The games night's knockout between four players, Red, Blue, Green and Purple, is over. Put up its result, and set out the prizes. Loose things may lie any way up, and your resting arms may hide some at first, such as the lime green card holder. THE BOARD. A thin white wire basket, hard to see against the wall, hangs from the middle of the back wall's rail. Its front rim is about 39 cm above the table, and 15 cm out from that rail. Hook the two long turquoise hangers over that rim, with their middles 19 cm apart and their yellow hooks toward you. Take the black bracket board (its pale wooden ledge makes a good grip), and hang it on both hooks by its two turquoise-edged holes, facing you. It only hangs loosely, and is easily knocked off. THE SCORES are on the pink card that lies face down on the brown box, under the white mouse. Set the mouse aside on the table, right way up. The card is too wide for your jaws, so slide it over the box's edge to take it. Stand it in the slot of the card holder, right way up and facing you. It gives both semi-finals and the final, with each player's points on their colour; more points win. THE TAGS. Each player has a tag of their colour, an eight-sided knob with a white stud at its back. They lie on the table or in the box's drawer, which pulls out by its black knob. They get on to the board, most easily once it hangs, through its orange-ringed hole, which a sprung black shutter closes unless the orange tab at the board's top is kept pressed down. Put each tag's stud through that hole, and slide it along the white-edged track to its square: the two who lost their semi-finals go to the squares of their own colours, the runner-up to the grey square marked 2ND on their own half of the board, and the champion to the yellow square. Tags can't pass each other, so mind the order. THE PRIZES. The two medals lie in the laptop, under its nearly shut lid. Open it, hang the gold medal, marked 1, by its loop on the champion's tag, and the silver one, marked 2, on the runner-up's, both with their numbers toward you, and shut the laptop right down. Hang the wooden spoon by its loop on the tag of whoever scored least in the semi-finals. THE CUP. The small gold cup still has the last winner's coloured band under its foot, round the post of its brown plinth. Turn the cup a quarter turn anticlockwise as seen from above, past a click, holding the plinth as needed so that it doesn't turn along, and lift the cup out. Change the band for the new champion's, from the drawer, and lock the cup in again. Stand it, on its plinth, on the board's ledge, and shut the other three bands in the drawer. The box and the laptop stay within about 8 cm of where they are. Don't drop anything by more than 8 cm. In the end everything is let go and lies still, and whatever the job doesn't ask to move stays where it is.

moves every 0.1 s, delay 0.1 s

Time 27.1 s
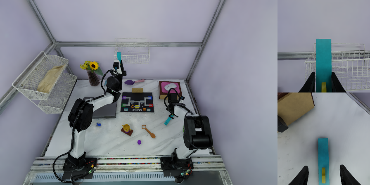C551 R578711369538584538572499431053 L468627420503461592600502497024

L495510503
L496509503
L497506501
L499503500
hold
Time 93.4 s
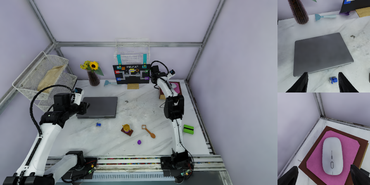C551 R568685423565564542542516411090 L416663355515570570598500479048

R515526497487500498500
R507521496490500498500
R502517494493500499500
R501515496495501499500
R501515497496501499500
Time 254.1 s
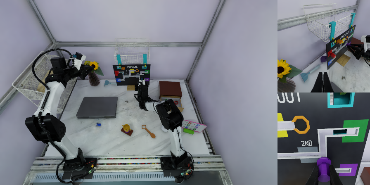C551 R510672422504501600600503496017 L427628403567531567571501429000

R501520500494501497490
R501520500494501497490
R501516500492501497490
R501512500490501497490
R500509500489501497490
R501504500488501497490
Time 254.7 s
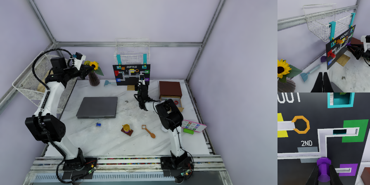C551 R510675422504506600600501496017 L427628403567531567571501429000

R501491500491501499490
R500476500495500501490
R500476499496500502490
R500477499
R500480499
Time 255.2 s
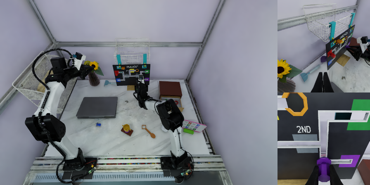C551 R510678422505516599600498495017 L427628403567531567571501429000

R500484499
R501487499
R501490499
R501490499
R501493499
R501496499
R501497499
R501499499505500502490
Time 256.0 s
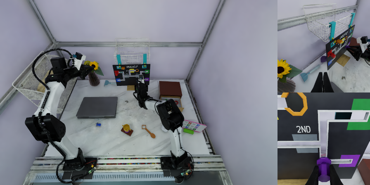C551 R510678422505516599600498495017 L427628403567531567571501429000

R501501499508500502490
R501500500507500501490
R500499500504500500490
hold
hold
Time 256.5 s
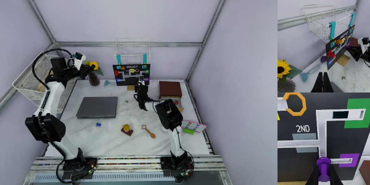C551 R510678422505509599600501495017 L427628403567531567571501429000

hold
R504496499502501500490
R508493500503502500490
R512493500503502500490
R516493501
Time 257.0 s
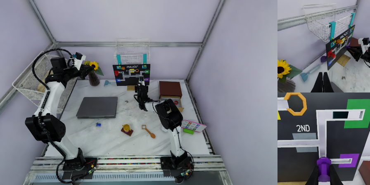C551 R511678421505508600600500495017 L427628403567531567571501429000

R520493502
R522493502
R523494501
R523495500
R521495500498502499490
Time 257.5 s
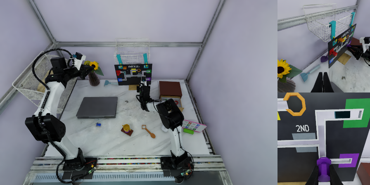C551 R515677422504505600600501496017 L427628403567531567571501429000

R521497500498503499490
R521497500498503499490
R522497500498503499490
R521496500498504499490
R518497500498504499490
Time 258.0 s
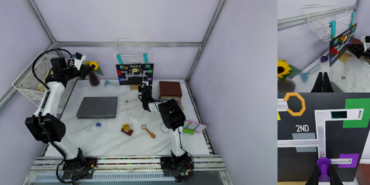C551 R518676422504504600600501496017 L427628403567531567571501429000

R516498500497504499490
R515501500497504499490
R515504499497504499490
R515505499497504499490
R515505500497504499490
R515505500497504499490
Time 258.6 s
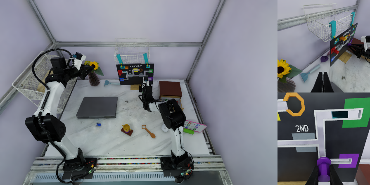C551 R518676422503504600600501497017 L427628403567531567571501429000

R515505500497504499490
R515505500497504499490
R515505500496504499490
R515505501496504499490
R515505501496504499490
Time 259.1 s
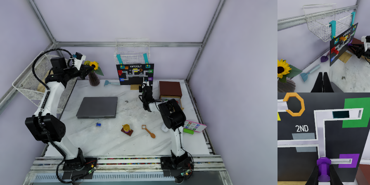C551 R518676422503503600600502497017 L427628403567531567571501429000

R515505501496504499490
R510504500496504499490
R505504500496504499490
R502504501496504499490
R499504501496504499490
R498503501497504499490
R497502502497503499490
R496501502498503500490
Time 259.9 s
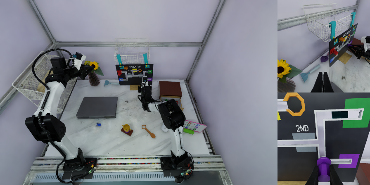C551 R516677421504505600600501496017 L427628403567531567571501429000

R495500503498502500490
R496499503
R498499503
R499498503
R500498503
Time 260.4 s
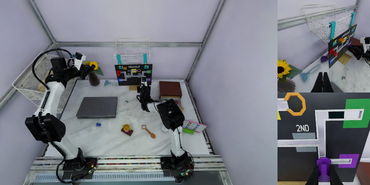C551 R515677421504505600600500496017 L427628403567531567571501429000

R500498503
R500498503
R500498502
R500498501
R500498500
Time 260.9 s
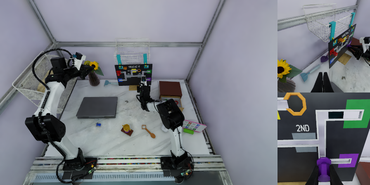C551 R515678422506507600600499494017 L427628403567531567571501429000

R500498500
R500498500
R500498500
R500498500
R500498500
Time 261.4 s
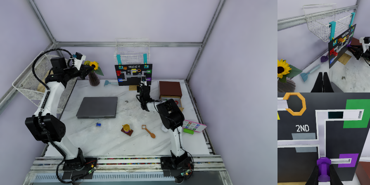C551 R515678422506507600600500494017 L427628403567531567571501429000

hold
hold
hold
R500498500
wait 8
R505499500
R509499501500501500490
R513499501
R517499501
R520499500
R520499498
R518499497
R516499496
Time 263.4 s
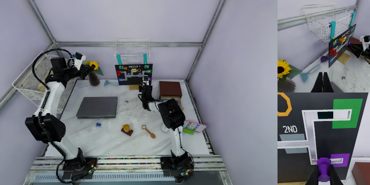C551 R519677423507506600600501493017 L427628403567531567571501429000

R515499496
R514498496499500499490
R514499496
R515499496
R514499496
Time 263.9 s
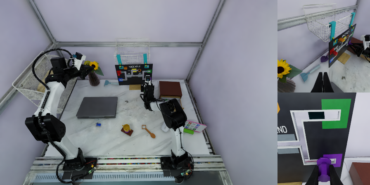C551 R523677423507506600600501493017 L427628403567531567571501429000

R511499496
R509499496
R507500495
R506500495
R506500497
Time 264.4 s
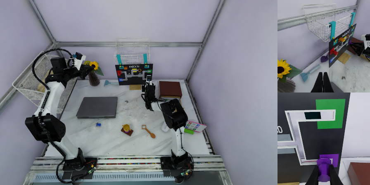C551 R525677422507506600600501493017 L427628403567531567571501429000

R505501499
R503501500
R501502499
R500502499
R500502500
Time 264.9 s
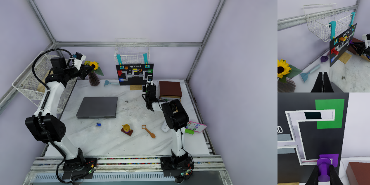C551 R526677422507506600600500493017 L427628403567531567571501429000

hold
hold
R500502500
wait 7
R502498500
R503495500
R506495501
R509494501
R508494501
R505494501
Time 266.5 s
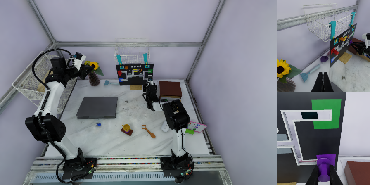C551 R528677422508508599600499492017 L427628403567531567571501429000

R501495500
R500497499
R500499499
hold
hold
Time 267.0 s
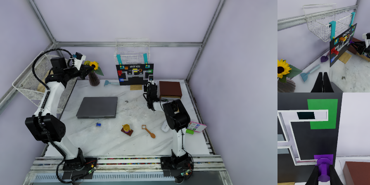C551 R528677422508508599600499492017 L427628403567531567571501429000

hold
hold
hold
hold
hold
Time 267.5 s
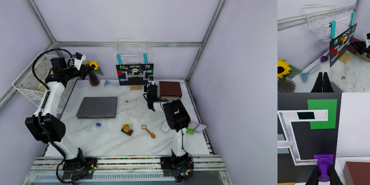C551 R528677422507508599600500493017 L427628403567531567571501429000

hold
R500499503502499501490
R500499505504499501490
R500499506505498501490
R498499508506497501490
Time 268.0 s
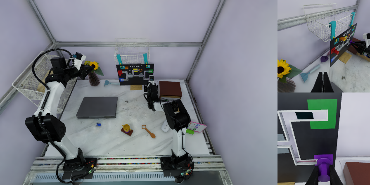C551 R529676423507506600600500493017 L427628403567531567571501429000

R497500506505497501518
R496499505504498500517
R496499504503499500515
R494496502504499501500
R493496502504498501500
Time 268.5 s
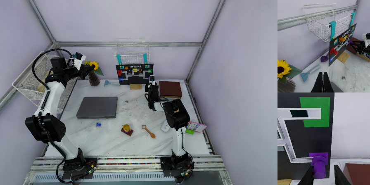C551 R530678424506505600600500494033 L427628403567531567571501429000

R493495502504498501500
R494495502503499501500
R494493501503499501500
R495493501503499501500
R496493501
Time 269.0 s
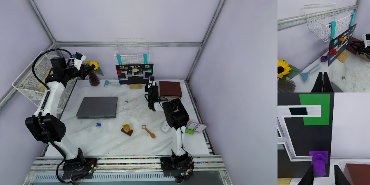C551 R530678424506504600600500494034 L427628403567531567571501429000

R497493501
R497493501
R497493501
R498494501
R499497500
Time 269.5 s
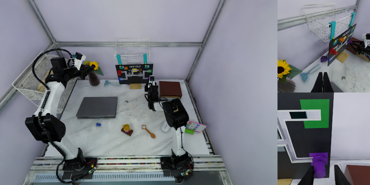C551 R529677424506502600600501494034 L427628403567531567571501429000

hold
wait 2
R498512485492500493500
R496524469484499487500
R499523453468496471500
R505513445455492458500
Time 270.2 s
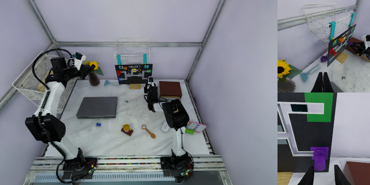C551 R528681420505510599600493496034 L427628403567531567571501429000

R515476454457488455500
R522456462460484457500
R536464462459481459500
R552483455456479460500
R566508451454479462500
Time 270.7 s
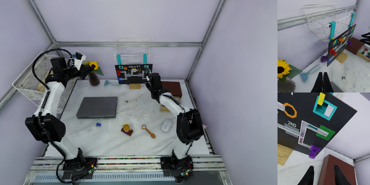C551 R535656411505544590584449520034 L427628403567531567571501429000

R568521449454478466500
R557541450453476472505
R546557454452474476505
R528581460448471481500
R515593461446470485500
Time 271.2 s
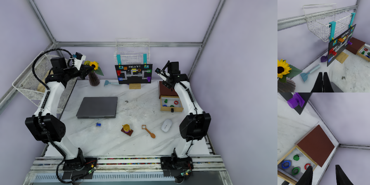C551 R560661403512576564554441560038 L427628403567531567571501429000

R506591465448470491500
R502582468452471495500
R502567476460476499500
R502557481467480502500
R502545481473486504500
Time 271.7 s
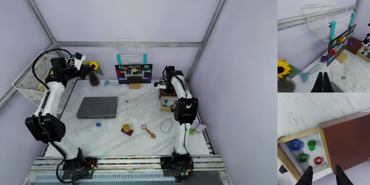C551 R562694404508597523526475593038 L427628403567531567571501429000

R501537479478490504500
R499522477483494504500
R498511476486496504500
R497504478489498504500
R498503479490499503500
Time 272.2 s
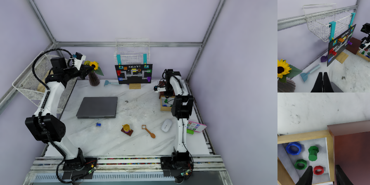C551 R563702404506599513518486597038 L427628403567531567571501429000

R498505478489500503500
R499505478489500503500
R499505480490500503500
R499504484492500502500
R499503489495500501500
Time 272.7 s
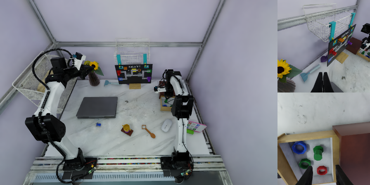C551 R563703400503600507518492598038 L427628403567531567571501429000

R499502493497500500500
R499501496
R500501498
R500501498
hold
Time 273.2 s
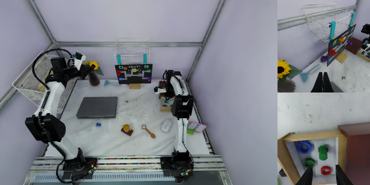C551 R562703398503600505518495598038 L427628403567531567571501429000

hold
R501509500500499500500
R501515501501498500500
R502519502502497500500
R502510506504498500500
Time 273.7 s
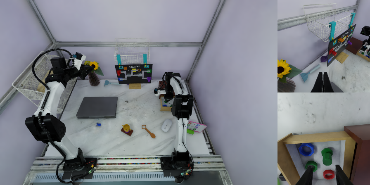C551 R562709395503600499517500599038 L427628403567531567571501429000

R502504510506498500500
R502505507504498500500
R502507503502498500500
R502509499
R502510496
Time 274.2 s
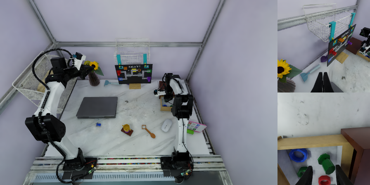C551 R563712398502600504515495599038 L427628403567531567571501429000

R502508498500498500500
R503506503503498500500
R503503505503499500500
R503499506504500500500
R502495507504500500500
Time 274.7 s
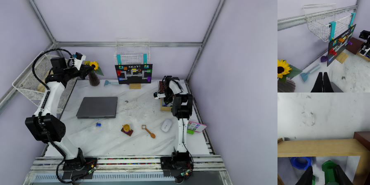C551 R563716396502600501513498599038 L427628403567531567571501429000

R502495506504500500500
R502495505503500500500
R502495505503500500500
R502494504
R501495504
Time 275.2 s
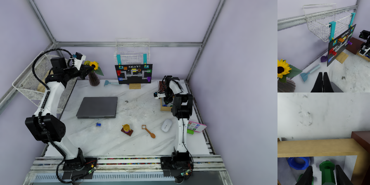C551 R563716397502600503513497599038 L427628403567531567571501429000

R501495503
R500495502
R500495502
R500495502
R500495501
R500495501
R500495501
R500496501
R500498501
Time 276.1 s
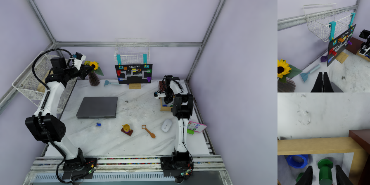C551 R563715397502600504513496599038 L427628403567531567571501429000

hold
R500500501500500500462
R500500501500500500462
R500500501500500500483
R500501500500500500484
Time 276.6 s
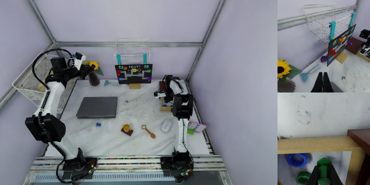C551 R563715398502600505513495599017 L427628403567531567571501429000

R500501499499500500484
hold
hold
R500502498
R500503498
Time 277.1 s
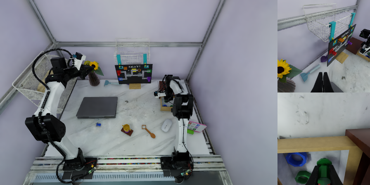C551 R563714398502600505513495599017 L427628403567531567571501429000

R500503498
R500502499
R500502499
R500503499
R500503499
R500503499
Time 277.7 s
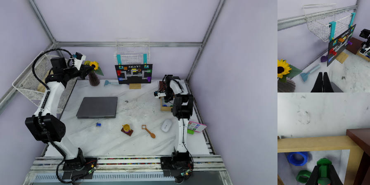C551 R563714398502600505513495599017 L427628403567531567571501429000

R500503499
R500503499
R500503499
R500503499
R500503499
R500503499
R500503499
R500503500
R500503499
R500503499
R500503499
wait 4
R500493498
R500485495498500500490
R500476490496500500490
R500466487494500500490
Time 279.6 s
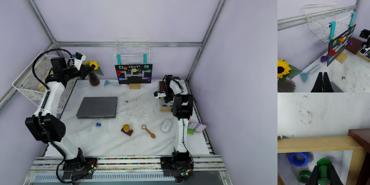C551 R563713397502600503513497599017 L427628403567531567571501429000

R501458514507505497490
R503455540518510495490
R493452538529517493490
R484450525534522491490
R469446511539525494490
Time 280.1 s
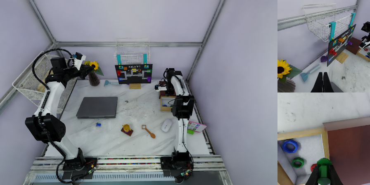C551 R564702403509598518524480595017 L427628403567531567571501429000

R460428518549526497490
R459420526557528503490
R463423529558530509490
R466430527557530515490 L498498502501498500500
R466433525556529520490 L495497505502496500500
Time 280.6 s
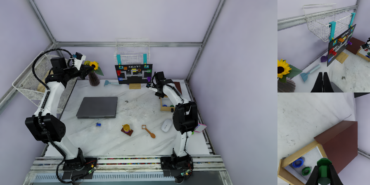C551 R546685402520579558543440567017 L427628403567531567571501429000

R466431522556527525490 L508498509502495500500
R466425520556526530490 L521500512502495500500
R467422518556524535490 L538504515501495499500
R469420515555523539490 L550505516501496499500
R471422511553520542490 L555507518500495499500
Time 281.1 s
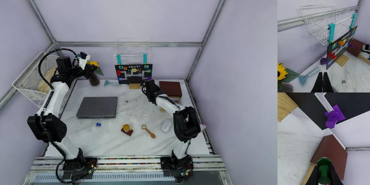C551 R531677405521548585570432521017 L438629405566531568572501430000

R472423508552519545490 L555509521500494499500
R474426507549517547490 L555512524499494500500
R474432506546515549490 L556512525500494500500
R474452507538511544490 L556506525501495500500
R473468506530508539490 L557501523503497499500
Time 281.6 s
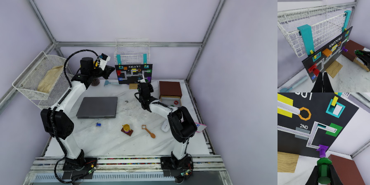C551 R518664407521515597593468484017 L465636410567534566571499429000

R475468513524505531490 L545498526504498499500
R476459520521504526490 L533501530503498499500
R486450525519504521490 L515502533503496499500
R495450524517505517490 L503503532503496499500
R501461514513504513490 L497502521502496499500
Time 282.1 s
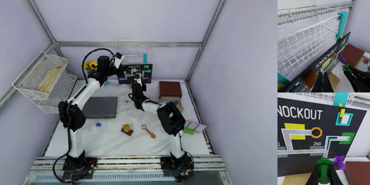C551 R509663414521506598597489479017 L481638419568532565569500428000

R503471507510503510490 L496498513501497499500
R504476502508503509490 L495495508502497499500
R503476501508503509490 L496493506502497499500
R502476500508503508490 L495496506501497499500
R503476500508503508490 L496496506501497500500
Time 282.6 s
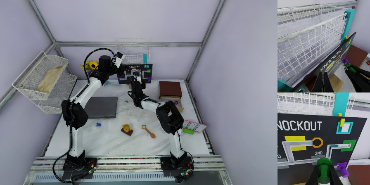C551 R509660417522503597597494478017 L481639421568532566570500429000

R502478500507502507490 L496496505
R502484499505501505490 L497498504
R501491499503501503490 L498502502
R500495499 L500503501
R500497499 L500503501
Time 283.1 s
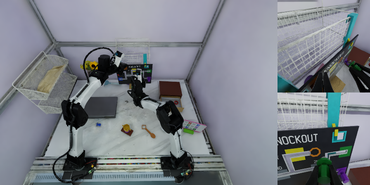C551 R509655417525499597597501475017 L480638423566531568572501430000

hold
hold
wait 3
R499500503499499500490 L496503500
R498500505 L493507500
R497500508498497500490 L492512500
